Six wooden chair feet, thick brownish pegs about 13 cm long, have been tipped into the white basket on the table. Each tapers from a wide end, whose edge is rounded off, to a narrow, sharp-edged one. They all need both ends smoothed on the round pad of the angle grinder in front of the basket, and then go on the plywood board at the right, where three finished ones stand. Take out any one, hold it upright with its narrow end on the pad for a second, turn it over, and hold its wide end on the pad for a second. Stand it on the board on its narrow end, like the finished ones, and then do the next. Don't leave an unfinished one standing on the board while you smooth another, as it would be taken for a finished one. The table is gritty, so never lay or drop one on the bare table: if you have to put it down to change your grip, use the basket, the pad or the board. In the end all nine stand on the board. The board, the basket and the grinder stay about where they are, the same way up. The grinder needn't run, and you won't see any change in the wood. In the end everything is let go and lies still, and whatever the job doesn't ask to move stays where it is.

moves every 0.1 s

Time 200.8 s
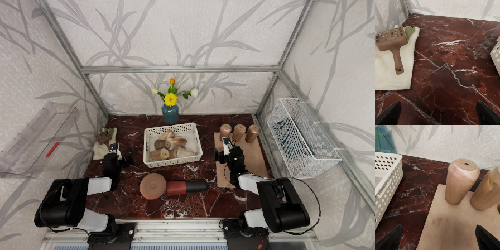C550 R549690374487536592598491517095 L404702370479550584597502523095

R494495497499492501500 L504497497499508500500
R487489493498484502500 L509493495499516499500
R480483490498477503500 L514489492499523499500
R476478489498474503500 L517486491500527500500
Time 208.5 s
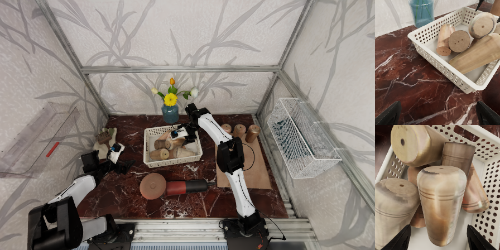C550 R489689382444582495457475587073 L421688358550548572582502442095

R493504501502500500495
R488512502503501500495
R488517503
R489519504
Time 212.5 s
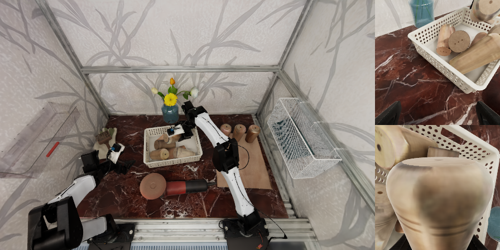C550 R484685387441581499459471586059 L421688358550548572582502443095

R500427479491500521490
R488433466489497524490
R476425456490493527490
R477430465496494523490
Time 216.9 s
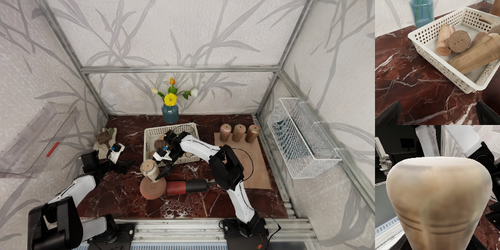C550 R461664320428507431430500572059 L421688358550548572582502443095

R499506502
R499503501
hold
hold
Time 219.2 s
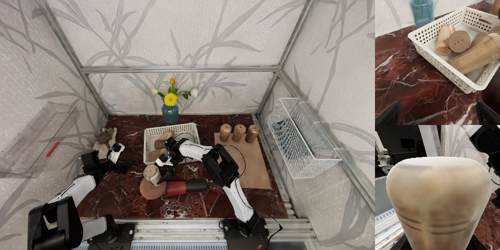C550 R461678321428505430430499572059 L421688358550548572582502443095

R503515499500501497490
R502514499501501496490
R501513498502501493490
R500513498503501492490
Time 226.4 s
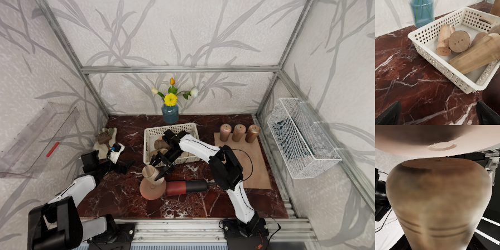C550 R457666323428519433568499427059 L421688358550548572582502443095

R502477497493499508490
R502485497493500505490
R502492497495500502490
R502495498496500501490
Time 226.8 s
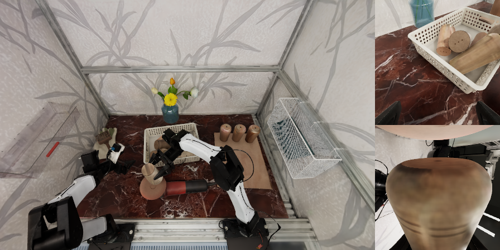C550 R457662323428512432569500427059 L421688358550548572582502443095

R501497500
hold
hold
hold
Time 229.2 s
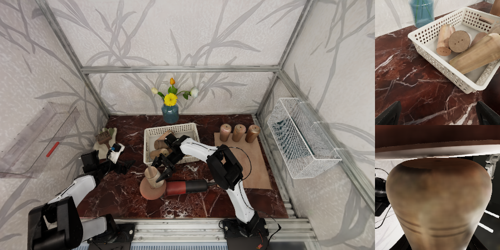C550 R458670323427507432568499427059 L421688358550548572582502443095

R498517500502500497490
R498517499504500496490
R498517498504500495490
R498516498504500495490
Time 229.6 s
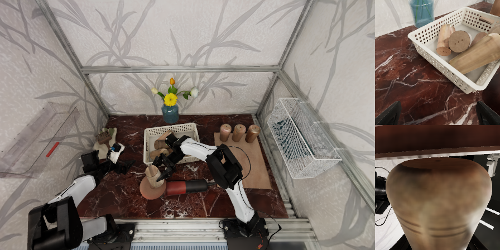C550 R458670324427505432568499427059 L421688358550548572582502443095

R498516498504500494490
R498516497505500494490
R498516497505500494490
R498516497505500494490
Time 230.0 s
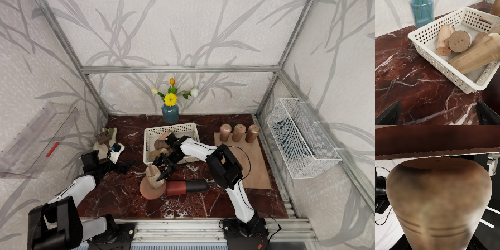C550 R458670324427504432568498427059 L421688358550548572582502443095

R498515496505500494490
R498515496505500494490
R498515496506499494490
R498515496506499494490
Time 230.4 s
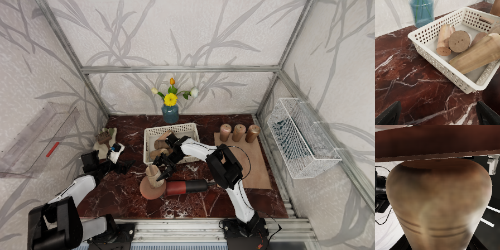C550 R458670324427503432568498427059 L421688358550548572582502443095

R497515496507499494490
R498515496506500495490
R498515497506500495490
R498515497505500494490
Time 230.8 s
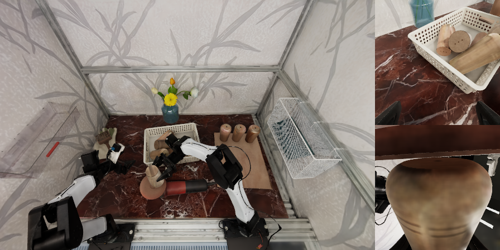C550 R458670324427504432568499427059 L421688358550548572582502443095

R498515498505500494490
R498515497505500494490
R498515497505500494490
R498515497505500494490
R498491497505500494490
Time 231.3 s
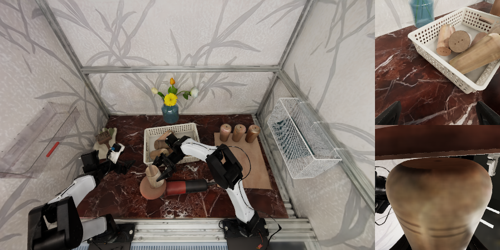C550 R458670324427504432568498427059 L421688358550548572582502443095

R498467497505500494490
R498449497510500490490
R501431499514500489490
R513420502514502489490
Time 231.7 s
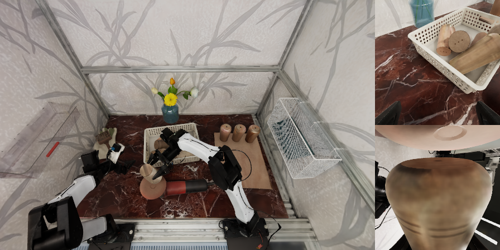C550 R455661324429522433569503427059 L421688358550548572582502443095

R525421502513504487490
R542446501510507484490
R553462502509510484490
R551473503507510487490
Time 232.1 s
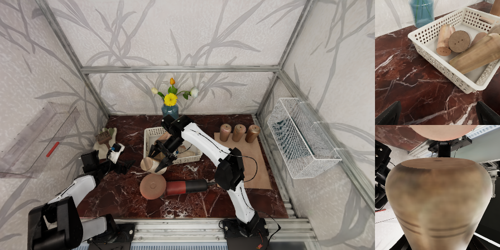C550 R462651327431543442565502424059 L421688358550548572582502443095

R552477504510510490490
R550480503512509492490
R545483501511508494490
R545486503512508494490
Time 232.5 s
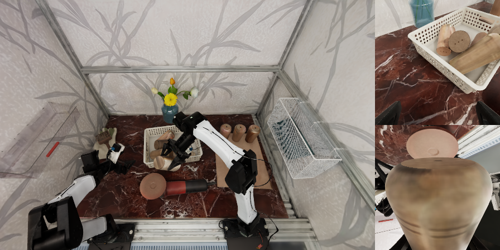C550 R475653330434558453559502419059 L421688358550548572582502443095

R545490505514508493490
R541491504513507494490
R541492506515507494490
R542493508516507494490
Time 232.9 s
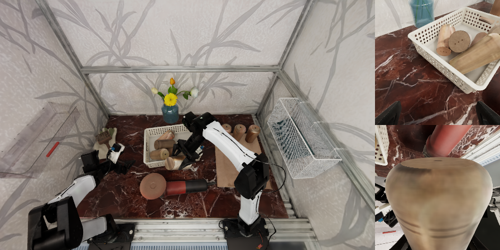C550 R487658333440571464555504416059 L421688358550548572582502443095

R538492507515506495490
R540492510516507494490
R542494511517507492490
R538493509516506493490
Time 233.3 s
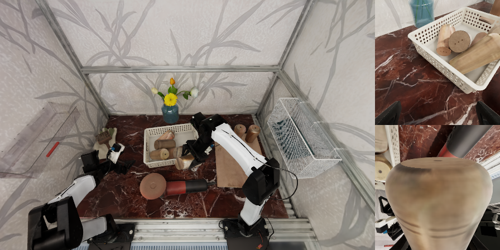C550 R498662336447582476551508414059 L421688358550548572582502443095

R540494511516506492490
R541495512517506491490
R538494511516506492490
R540494512517506491490
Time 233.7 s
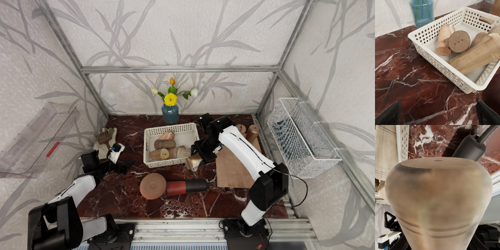C550 R509666340457590489548512413059 L421688358550548572582502443095

R542494514518506490490
R538493513516505491490
R540494515517505489490
R542495517518505488490
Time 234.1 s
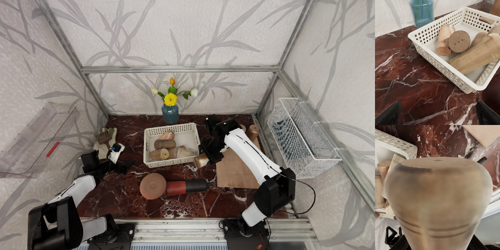C550 R520670344469595501547516413059 L421688358550548572582502443095

R538494514516505489490
R541493516517505488490
R543493518519505487490
R538492516517504488490
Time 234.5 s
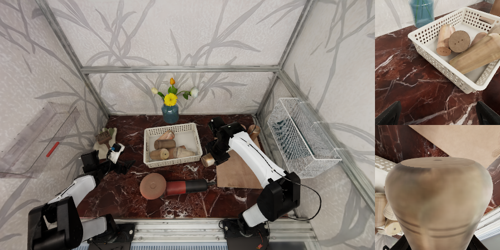C550 R531674347483598511546518413059 L421688358550548572582502443095

R541492518518505486490
R543492521519505485490
R539491518517505487490
R542490520518505485490
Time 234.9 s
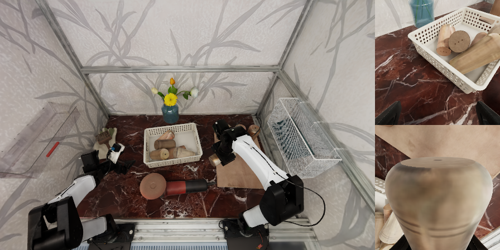C550 R541677351498598520547519414059 L421688358550548572582502443095

R544490522519505483490
R539488520518504486490
R543487522518505483490
R545486525520505481490
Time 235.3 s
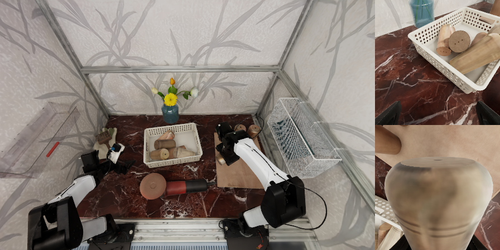C550 R550681355513595529549519415059 L421688358550548572582502443095

R539484521518505484490
R543485522519505482490
R546483525520506480490
R539481522518505483490
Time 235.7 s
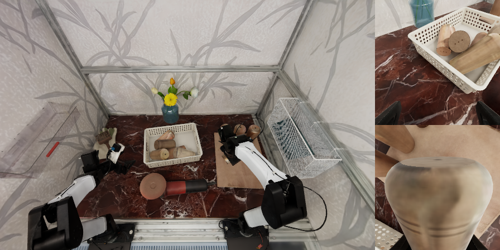C550 R560685359528589536551518416059 L421688358550548572582502443095

R542480524519507481490
R545481527520507478490
R552485527520509474490
R555485527519510472490
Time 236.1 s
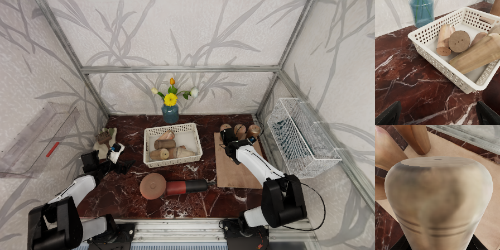C550 R570688363545579543552516416059 L421688358550548572582502443095

R555483529519511470490
R554482530519511470490
R553480529519513469490
R552477527518514469490
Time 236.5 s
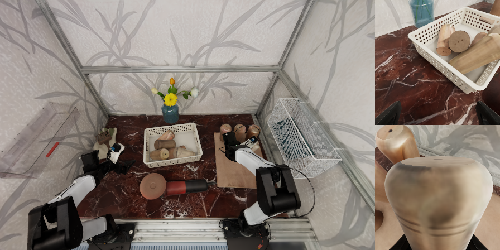C550 R583693369565561544551508414059 L421688358550548572582502443095

R550475526518516469490
R549473523518517470490
R547473520517519470490
R544472516516520471490
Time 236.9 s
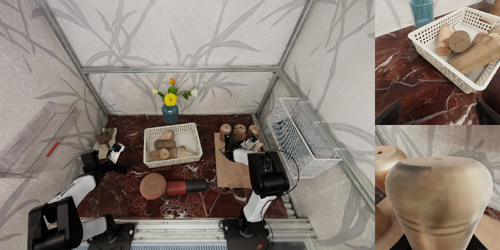C550 R594697375582540540544499410059 L421688358550548572582502443095

R534469511515517478490
R530467508514517480490
R528465507515518482490
R527469507514518482490
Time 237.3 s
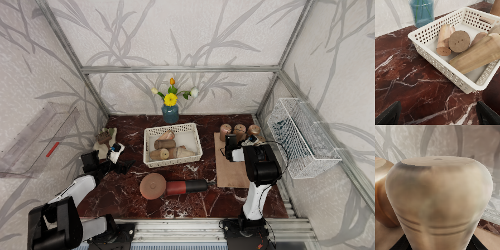C550 R601698378591524533535494407059 L421688358550548572582502443095

R523471505513516486490
R520470503512515488490
R518469503513515489490
R518472502512516490490
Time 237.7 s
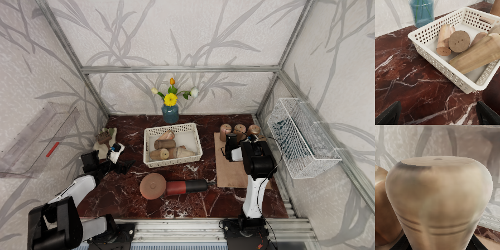C550 R604698379595515526527492404059 L421688358550548572582502443095

R518477500511516490490
R518479498510515491490
R516478498510514492490
R514476498510512494490
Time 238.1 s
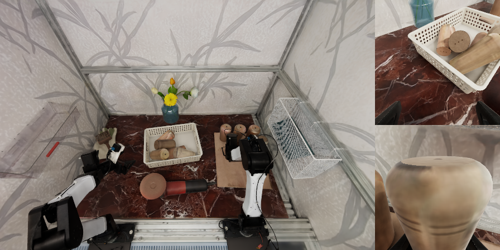C550 R607700379598508519520490402059 L421688358550548572582502443095

R511474500511510495490
R510474499511508496490
R509477499510507497490
R509479498509507497490
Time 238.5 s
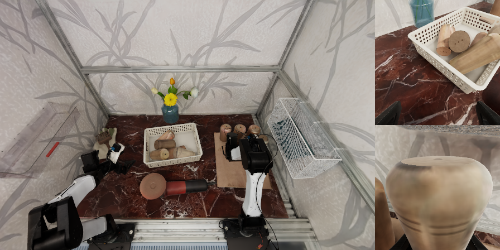C550 R607698379598506517517492402059 L421688358550548572582502443095

R509480497509507498490
R508482498508506498490
R505485500507504499490
R501489501505501500490
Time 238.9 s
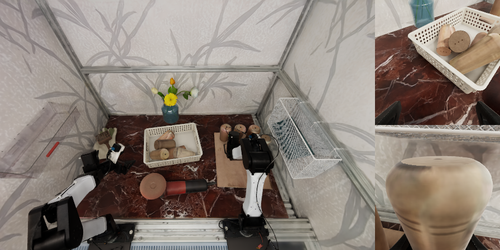C550 R610695379599503511512495401059 L421688358550548572582502443095

R500492502504500500490
R499493502503499500490
R499494501
R499496501
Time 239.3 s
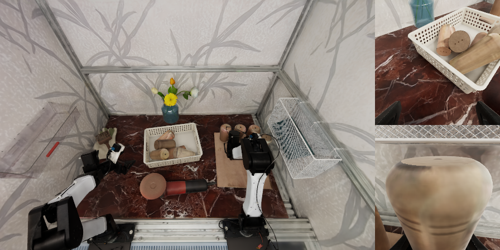C550 R610693379599503511511500401059 L421688358550548572582502443095

hold
hold
R499503499
R500504499
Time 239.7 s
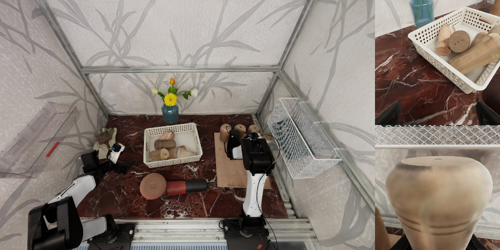C550 R610692379599502511511500401059 L421688358550548572582502443095

R500504499
R500503499
R500503500
R500502501
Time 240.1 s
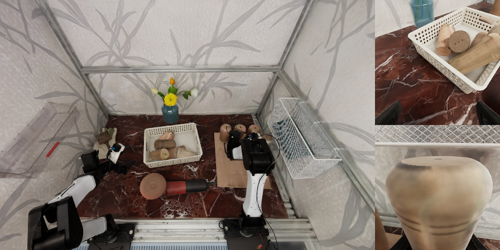C550 R610692379599502511511499401059 L421688358550548572582502443095

R500502501
R500502501
R500512501
R500520501
R500525501
R500530500
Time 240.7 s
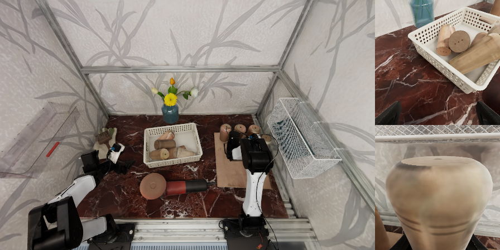C550 R610695379599502512512501401059 L421688358550548572582502443095

R499528500
R500523500
R500519500
R500518500
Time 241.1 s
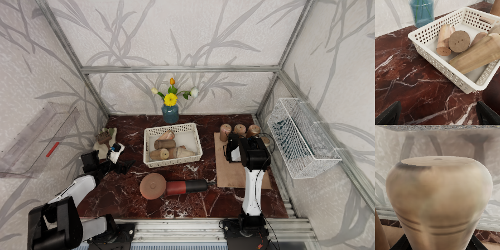C550 R610700379599502512512500401059 L421688358550548572582502443095

R500518501
R500518501
R500517501
R500516501
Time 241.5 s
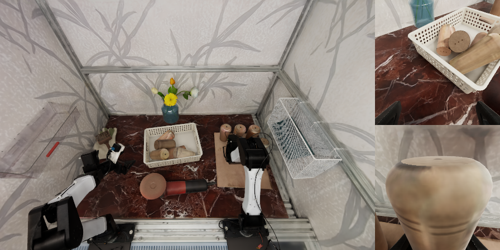C550 R610702378599502512512500401059 L421688358550548572582502443095

R500513502
R500511502
R500510502
R500510502
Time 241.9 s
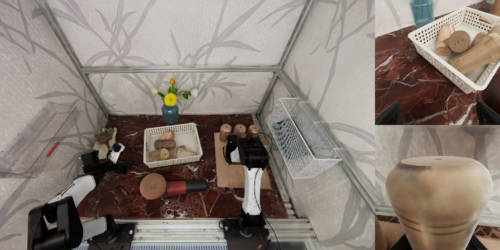C550 R610703378599502512512501401059 L421688358550548572582502443095

R500510502
R500510502
R500509501
R500509501
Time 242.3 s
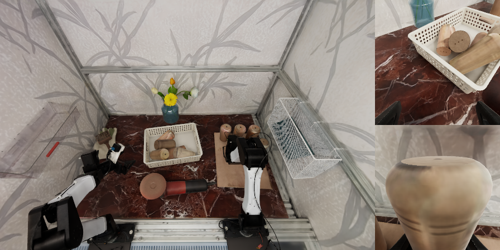C550 R610703378599501510510501401059 L421688358550548572582502443095

R500509501498498501490
R500509501497498501490
R500509501497498501490
R500509501497498501490
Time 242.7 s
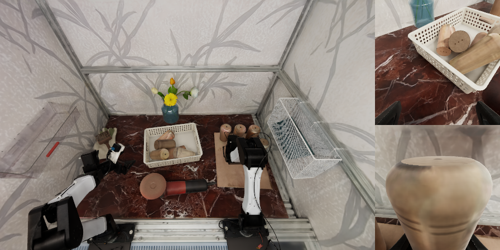C550 R610703378600501509509501400059 L421688358550548572582502443095

R500508501497498501490
R500509501497498502490
R500509501497497502490
R500508501497497502490
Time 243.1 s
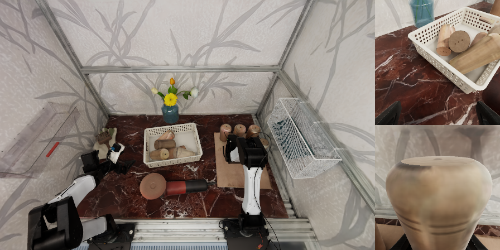C550 R610703378600501508508501400059 L421688358550548572582502443095

R500508501497496502490
R500508501497496502490
R500505501497496502525
R500502501497496502525
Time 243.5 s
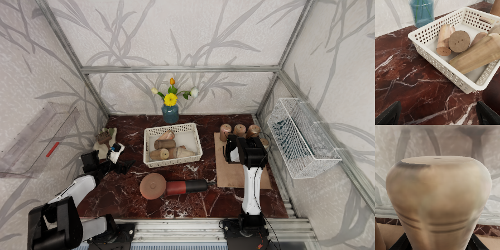C550 R610704379599502510510500401071 L421688358550548572582502443095

R500501501497497502522
R500495497
R488483495501498499500
R476472494502495499500
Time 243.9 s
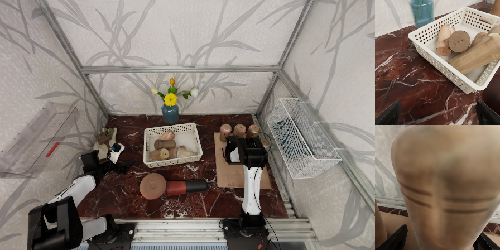C550 R609707379599505516516496401082 L421688358550548572582502443095

R467463493503493498500
R468460497502487501500 L511496502498506505482
R477463498501484503500 L521492503497512510482
R484468497499482505500 L527488505496516515491
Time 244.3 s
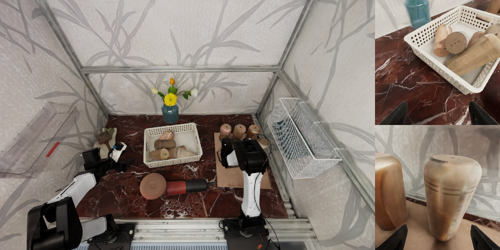C550 R598702378594509532533494406082 L425686359552551569578505437078

R486471499498480505500 L529490504495518517500
R483472502498478505512 L527497500492518519500
R481473503497477505512 L525502498490518519500
R479473504498476504506 L523503496490518520500
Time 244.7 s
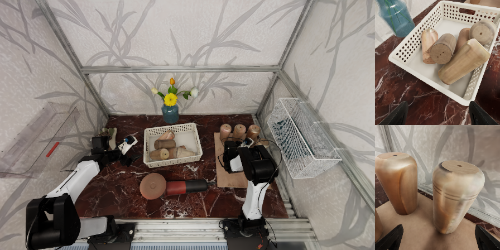C550 R594698377584519551553493416094 L434681363555561557562516423078

R478474504497475504500 L522503495491519520500
R477476502496475503500 L521503494491519521500
R476476502496475502500 L521503494491519521500
R476476501496474501500 L519504494491519521500
